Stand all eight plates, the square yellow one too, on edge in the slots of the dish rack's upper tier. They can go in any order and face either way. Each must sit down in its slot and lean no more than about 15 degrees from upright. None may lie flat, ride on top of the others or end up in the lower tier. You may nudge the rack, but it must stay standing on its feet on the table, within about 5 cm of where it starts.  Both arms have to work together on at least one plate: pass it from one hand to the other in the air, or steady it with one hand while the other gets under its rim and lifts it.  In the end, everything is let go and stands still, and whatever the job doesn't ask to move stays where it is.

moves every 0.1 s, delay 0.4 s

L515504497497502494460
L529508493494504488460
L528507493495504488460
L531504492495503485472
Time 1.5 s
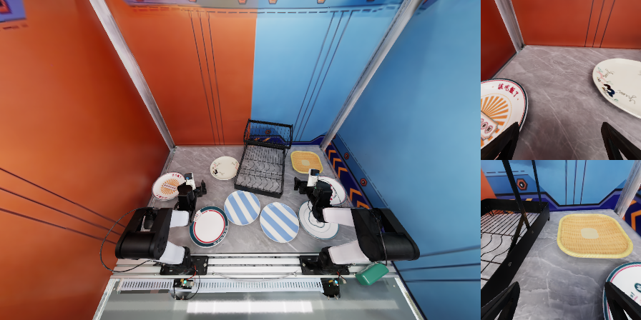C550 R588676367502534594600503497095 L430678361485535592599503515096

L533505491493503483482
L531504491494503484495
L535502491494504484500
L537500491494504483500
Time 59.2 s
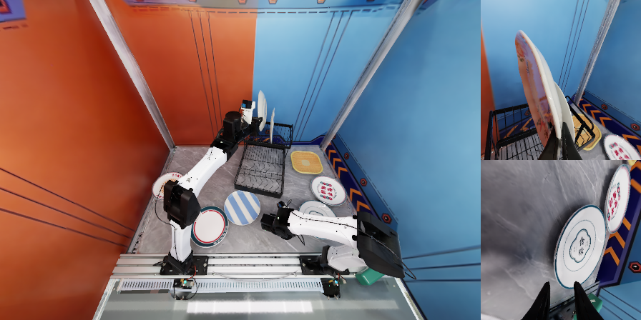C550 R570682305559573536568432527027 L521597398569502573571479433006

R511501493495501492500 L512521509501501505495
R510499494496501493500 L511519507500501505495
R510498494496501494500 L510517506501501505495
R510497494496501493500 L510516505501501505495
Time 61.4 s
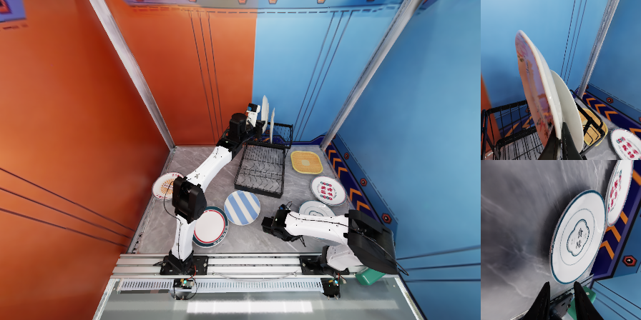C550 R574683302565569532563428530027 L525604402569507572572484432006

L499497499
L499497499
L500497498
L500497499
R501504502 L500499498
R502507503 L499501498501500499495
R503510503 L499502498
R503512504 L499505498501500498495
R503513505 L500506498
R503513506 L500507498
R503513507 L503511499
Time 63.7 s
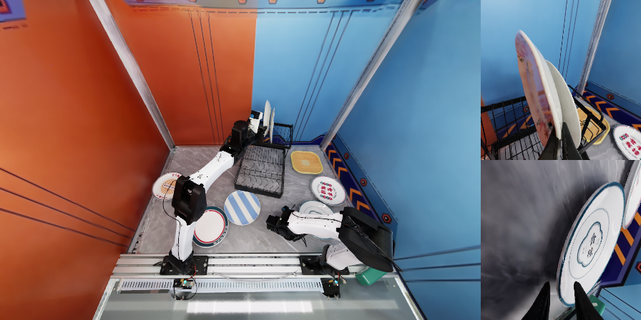C550 R579693304564571530564430530027 L528611401571505571571488430006

R503503507502498498500 L503531505498499506495
R502501506502498498500 L503528505498499505495
R501500506502499498500 L503523505498499504495
R501500505502499498500 L502523505498499504495
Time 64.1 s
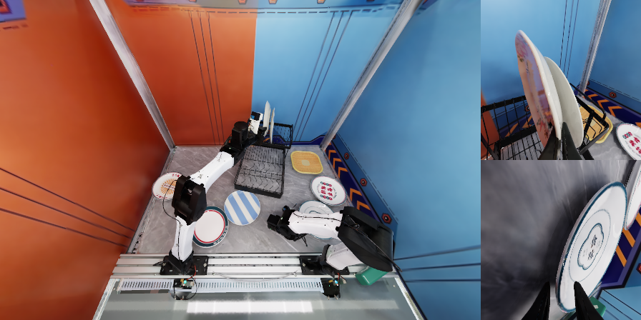C550 R580694305564571530564430530027 L528612401570505571571491430006

R501500505502499498500 L503524505498499504495
R501500505502499498500 L503524505498499504495
R501500504502499498500 L503522505498499504495
R501500503 L502519505498500503495
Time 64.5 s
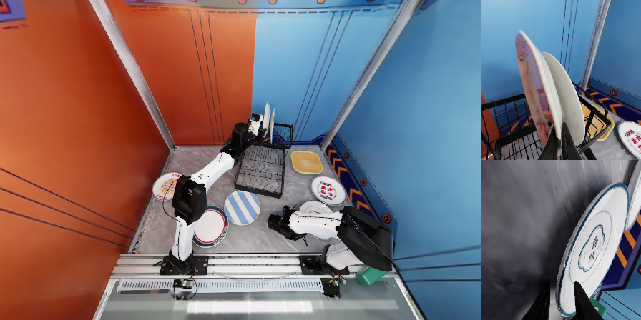C550 R580695305564571530564430531027 L528614401570506571571492430006

L502516505498500502495
L502514504
L501511503
L500505501
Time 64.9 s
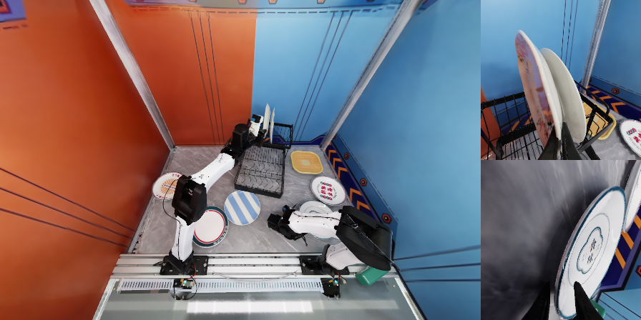C550 R580695306564570532563429530027 L528616401570507571572493431006

hold
L499497499
L500497499
L500497499
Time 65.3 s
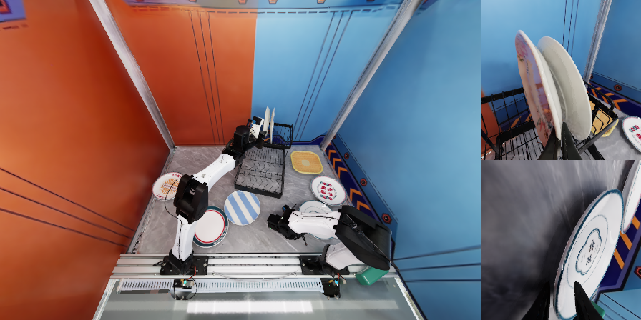C550 R580695307564569532563428530027 L529620402569510572572493431006

L500498499
L499498499
L500498499
L500498499
L500498499
L500498499
R500500499500500500472 L500498499500500500514
R500500499500500500472 L500498499500500500510
R500500499500500500490 L499499500499500500507
R499502498499501501493 L499510499495500502500
R499502498499501501493 L500513499494500503500
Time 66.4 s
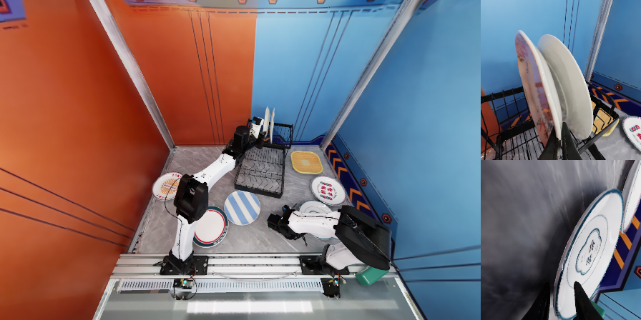C550 R580695307564569532563428530019 L529620402569510572572493431007

R499502498499501501493 L500513499494500503500
R498502498 L500526500490500505500
R498502498 L500537500487500506500
R499502498 L497546497484500507500
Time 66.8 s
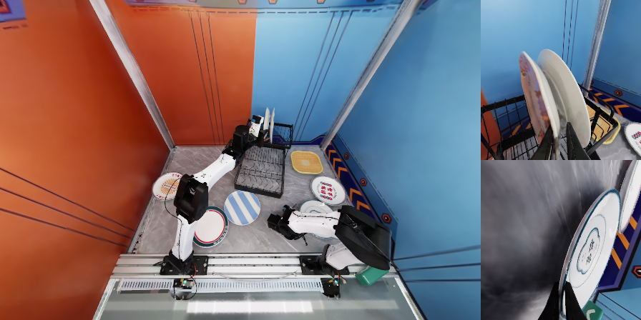C550 R581694307565568533561427530007 L529616402569504572572495431016

R499502499 L494552494483500508500
R501486500501500496494 L488545487485500506500
R503471501503499491494 L484534481488500505500
R504464501504499489494 L483520481492500502500
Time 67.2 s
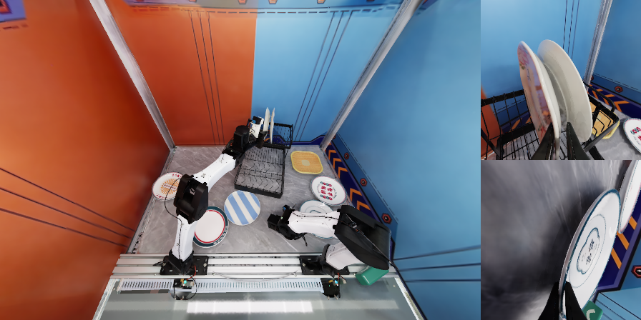C550 R581694307565568533561427530007 L529620402569509572573494431015

R506450502505497484494 L476500474498501500500
R511437504507494478495 L467489468502500498500
R506426512510492483495 L460480464505500496500
R502420519513490491495 L458469465509500495500
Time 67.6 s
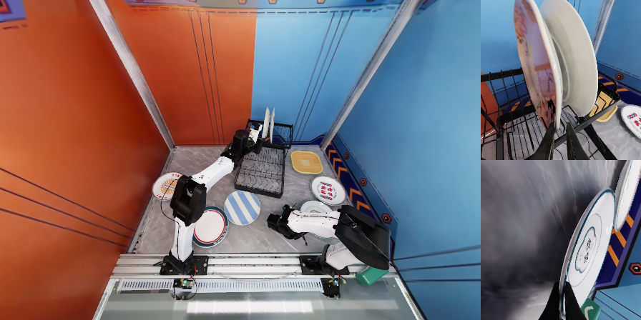C550 R581692307567567532560425528006 L526628398568520571573491432015

R497427527517487499495 L472478479507500496500
R496436530519485503495 L487495492504500498500
R497448530519485502495 L498513502
R496455531520485503495 L500528506495500503500
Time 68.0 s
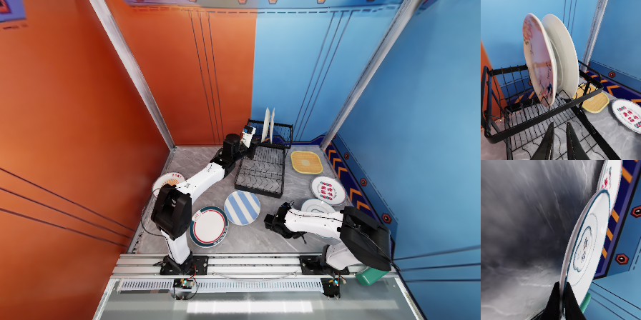C550 R578682306570564533559423525005 L516622386569516571572491432015

R491456535523486505495 L500529506494500503500
R488455538526487508495 L500528506494500503500
R487452539528488509495 L500526506495500503500
R486449539530490510495 L500521506496500503500
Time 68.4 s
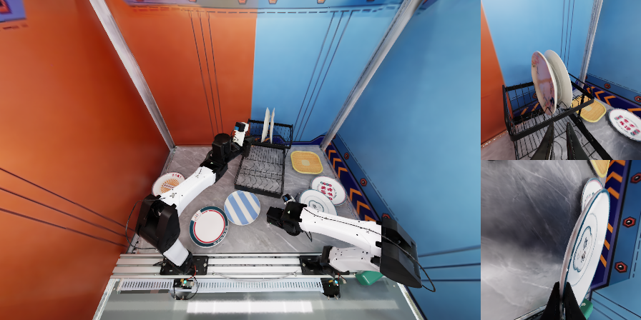C550 R573670311557569545569430519005 L511611381569505572572494431015

R487445538531492511495 L499514505497500502500
R489443537532493512495 L499506502
R490439535532495513495
R492437533532496514495
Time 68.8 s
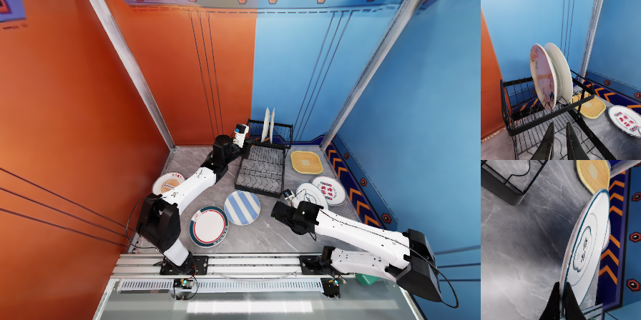C550 R569665317540571558579441518005 L511616382570508571572493431015

R493438530530497514495
R495441527527498513495
R495446523524498512495
R497455518520499509495
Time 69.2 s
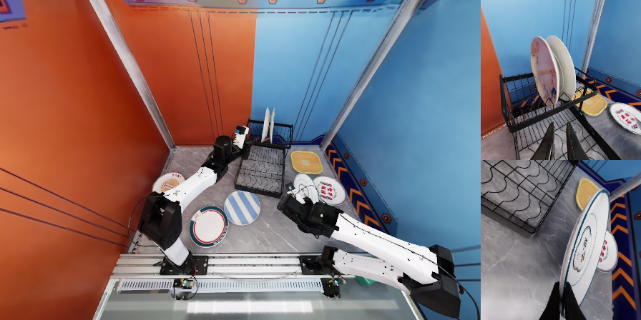C550 R563656323522566572587454516005 L511618383569510571572492431015

R496458516518500509495
R497459514517500509495
R498458514517501509495
R499457514518501510495
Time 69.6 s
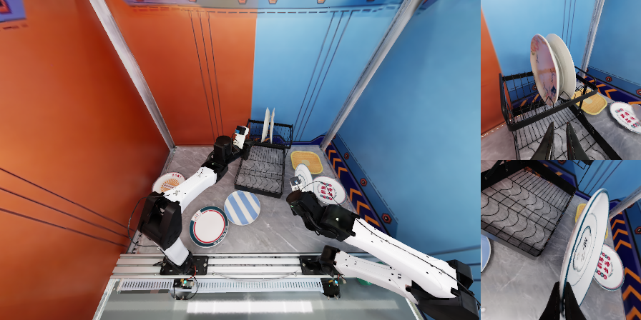C550 R561647328510558581592463515005 L511619382569511571572492431015

R499456514518501510495
R499456513518502510495
R499456513518502510495
R500457513518502510495
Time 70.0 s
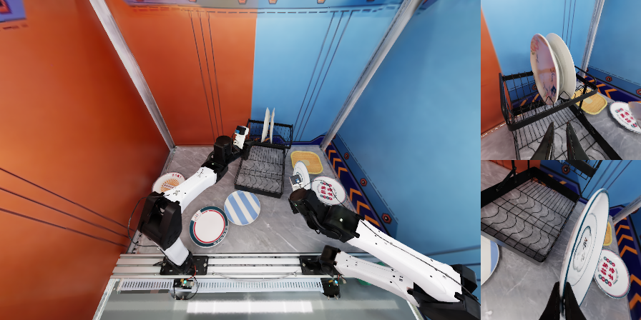C550 R559645329504556583593467518005 L511619382569511571572492431015

R501459512517503509495
R502460511517504508495
R503463510516504507495
R503463510515504506495
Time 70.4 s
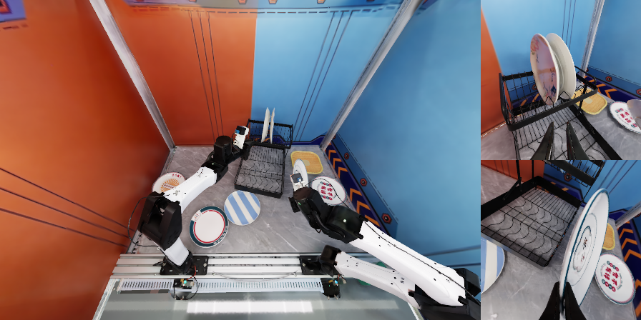C550 R558642330500554584594471519005 L511619382569511571572492431015

R503463510515504506495
R503463510515504506495
R503464510515504506495
R503468510513505506495
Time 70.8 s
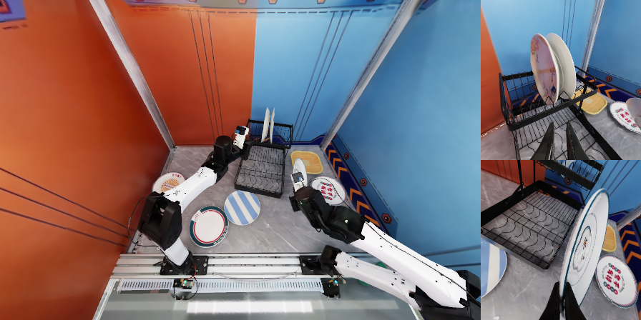C550 R557641331498553585594472519005 L511619382569511571572492431015

R503475509511505505495
R501481507508504504495
R500486505505502503495
R499491503503501503495
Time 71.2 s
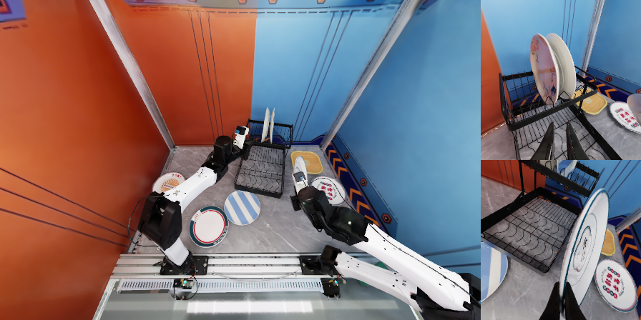C550 R557638331497549587594473518005 L511619382569511571572492431015

R499496501
hold
R499503499
R499503499
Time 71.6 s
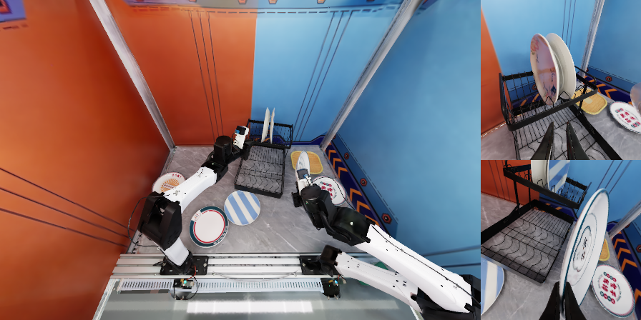C550 R558633333499542591596474512005 L511619382569511571572492431015

R499503499
R499503499
R499503499
R499502499
R499502499
R499502499
R499502499
R501492505502498503495 L498509488496497504513
R503482511505497506495 L496518477492494509513
R503478512506497507495 L495521474491493510507
R501469515510495509495 L495526468490492513500
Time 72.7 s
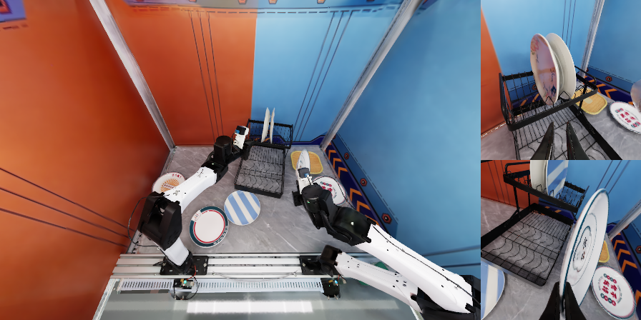C550 R558632334499540592596475512005 L511619382569511571572492431015

R498462517512494510495 L494534466488491516500
R496464516512493510495 L493536472488491515500
R499459517514494509495 L490539471486491516500
R499455517516493510495 L488541469486490518500
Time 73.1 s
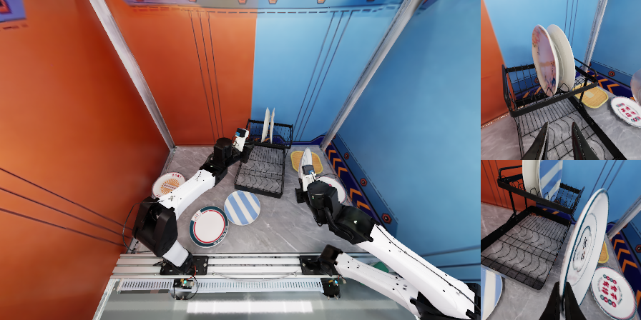C550 R561630336499539592597479510005 L510620377566518573575493434028

R499459515515494508495 L488538472487491516500
R502454515516494507495 L488538468487491517500
R504452515517494506495 L486539467486490518500
R503456513516494505495 L485536471488491516500
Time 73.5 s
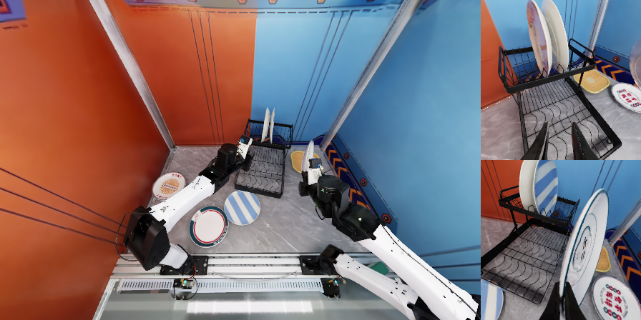C550 R564623341496533594599486509005 L509626368558533574579496439028

R503453515518494505495 L484537468487491516500
R501452516518493505495 L481539466487489517500
R499454515518492504495 L482536468488490516500
R493453514518491506495 L481538465488490516500
